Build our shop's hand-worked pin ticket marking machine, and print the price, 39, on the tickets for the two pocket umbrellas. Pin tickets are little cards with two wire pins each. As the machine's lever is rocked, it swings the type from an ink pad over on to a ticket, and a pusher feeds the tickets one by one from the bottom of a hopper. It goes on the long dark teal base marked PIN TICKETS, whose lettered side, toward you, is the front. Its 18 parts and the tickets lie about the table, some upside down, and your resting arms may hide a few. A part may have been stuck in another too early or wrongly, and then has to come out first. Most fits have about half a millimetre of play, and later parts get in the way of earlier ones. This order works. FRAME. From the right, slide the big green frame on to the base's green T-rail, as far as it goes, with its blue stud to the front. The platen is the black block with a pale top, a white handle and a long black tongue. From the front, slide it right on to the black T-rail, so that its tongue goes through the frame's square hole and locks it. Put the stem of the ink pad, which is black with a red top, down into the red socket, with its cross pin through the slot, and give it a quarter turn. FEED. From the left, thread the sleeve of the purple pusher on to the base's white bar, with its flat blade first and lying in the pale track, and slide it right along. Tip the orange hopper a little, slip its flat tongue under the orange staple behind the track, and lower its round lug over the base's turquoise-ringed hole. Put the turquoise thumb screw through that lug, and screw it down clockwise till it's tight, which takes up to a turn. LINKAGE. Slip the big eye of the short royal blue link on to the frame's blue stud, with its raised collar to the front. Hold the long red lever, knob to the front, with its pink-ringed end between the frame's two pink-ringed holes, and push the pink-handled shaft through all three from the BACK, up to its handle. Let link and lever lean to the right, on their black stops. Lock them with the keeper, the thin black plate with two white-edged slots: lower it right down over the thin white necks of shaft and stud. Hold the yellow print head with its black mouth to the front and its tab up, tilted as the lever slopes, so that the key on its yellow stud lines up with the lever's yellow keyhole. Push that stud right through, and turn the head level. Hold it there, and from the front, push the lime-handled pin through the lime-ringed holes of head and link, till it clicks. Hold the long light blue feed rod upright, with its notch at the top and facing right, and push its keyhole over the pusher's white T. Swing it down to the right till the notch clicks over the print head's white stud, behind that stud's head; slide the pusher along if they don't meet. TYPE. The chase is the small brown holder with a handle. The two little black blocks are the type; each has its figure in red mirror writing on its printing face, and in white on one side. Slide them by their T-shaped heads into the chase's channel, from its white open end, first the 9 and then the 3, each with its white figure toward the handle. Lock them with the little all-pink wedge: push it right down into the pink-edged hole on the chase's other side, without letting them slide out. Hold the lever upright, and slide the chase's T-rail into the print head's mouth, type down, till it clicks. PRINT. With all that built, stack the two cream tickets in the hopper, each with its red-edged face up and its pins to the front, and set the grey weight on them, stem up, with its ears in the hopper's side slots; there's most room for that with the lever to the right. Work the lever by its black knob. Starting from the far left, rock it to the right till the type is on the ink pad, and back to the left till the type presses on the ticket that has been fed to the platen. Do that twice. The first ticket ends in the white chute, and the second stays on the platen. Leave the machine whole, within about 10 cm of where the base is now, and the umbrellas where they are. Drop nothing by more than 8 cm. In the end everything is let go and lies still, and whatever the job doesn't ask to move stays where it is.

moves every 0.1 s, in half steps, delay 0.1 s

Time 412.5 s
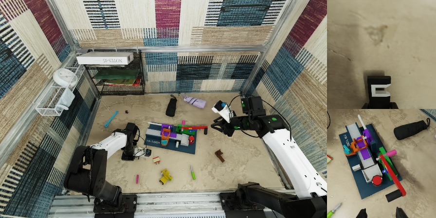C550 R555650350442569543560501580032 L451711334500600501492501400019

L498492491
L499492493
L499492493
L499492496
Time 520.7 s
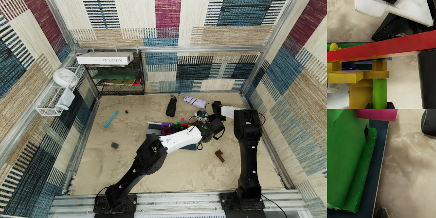C550 R545713389414552498498500600000 L545692362506582557599502486013

L497496500
L497496500
L497496500
L499496498
L499496498
L499496498
L497496500
L502500496
L505504493501502502490
L506506495
L506506495501502502519
L506504495501502502519
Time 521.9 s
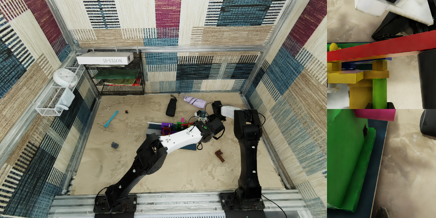C550 R546713389414552499498499600000 L545692362506582557599502486015

L506504495501502502515
L514506488
L518506485499506498500
L517506486
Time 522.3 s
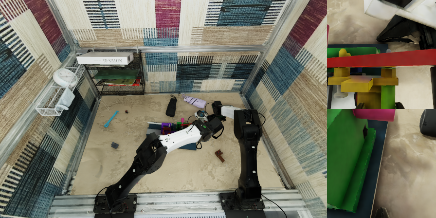C550 R546713389414551499498499600000 L544692364504582558599504487030

L514506491
L514504491
L512504492
L510504494
L507506496
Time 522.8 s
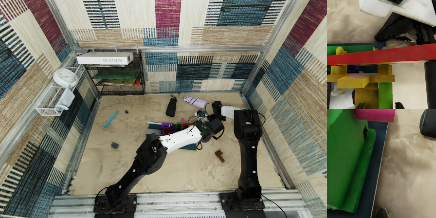C550 R545712389414551499498499600000 L545692362505582558599504486030

L504506499
L503506500
L502506499
L502506499
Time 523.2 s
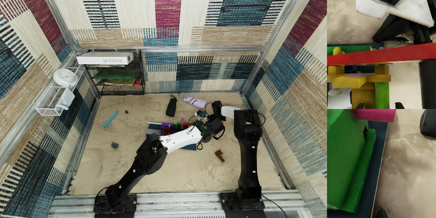C550 R545712389414551499498500600000 L545692363506581558599503485030

L500506500
L500506500
L500506500
L500504500
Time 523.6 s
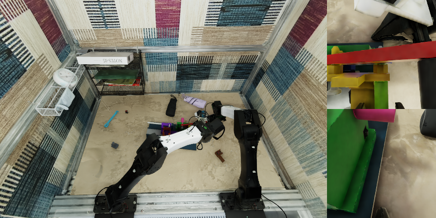C550 R545712389414551499498500600000 L546692362506582557599503485030

L498504501
L498504501
R507492505497498500500 L498504501
R515484508 L498504501
R526470515
R534468513
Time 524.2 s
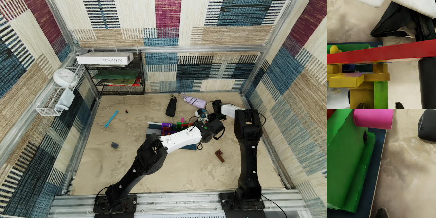C550 R547708391414551499497498600000 L546693362506582557599503485030

R529466504493500501500
R520464496491500502500
R500456482488498502500
R485444473490496503500
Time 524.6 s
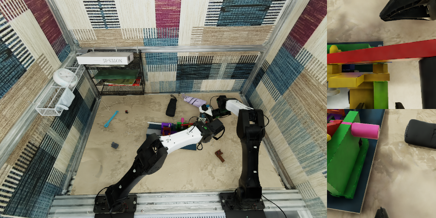C550 R552702392414551499499500600000 L546693362506582557599503485030

R476422468494494502500
R467402467498494504500
R464400467501494504500
R467404465501494504500
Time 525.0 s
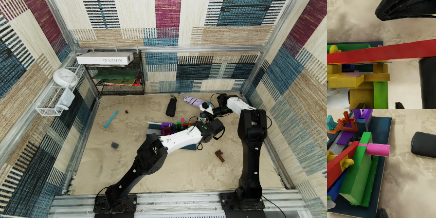C550 R548690388413550496496501600000 L546693362506582557599503485030

R472412461498494504500
R474422459495496504500
R474420457495496504500
R474418454495496504500
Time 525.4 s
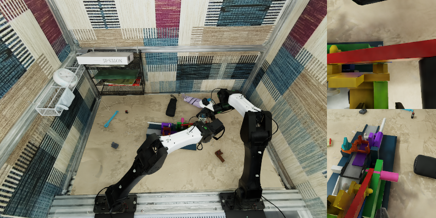C550 R545677383413548495494499600000 L546693362506582557599503485030

R478438461494496502500
R480448464494496502500
R486472478493498501500
R491484486
